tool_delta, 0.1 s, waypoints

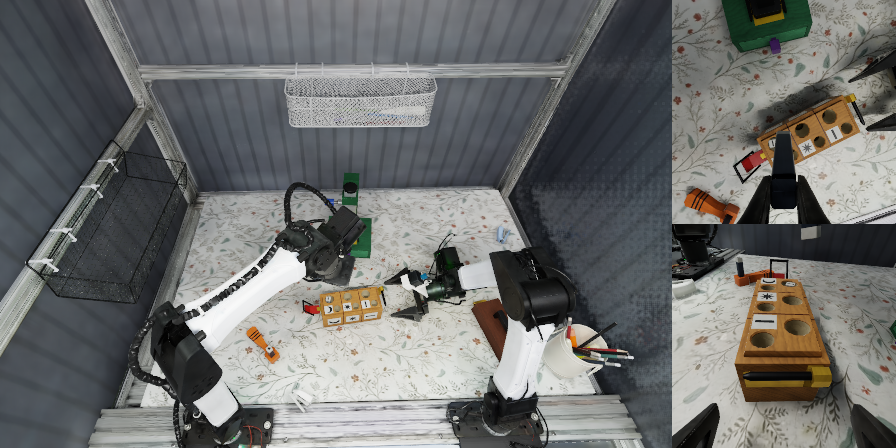R 149 832 415, -96 27 -8, -10 -6 99, 92. L -11 670 402, 12 92 37, 95 0 -31, 17. Camera 880, -1 77 63, 100 1 0

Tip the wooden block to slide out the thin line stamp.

R502500520507502505499 L500500499500499500483
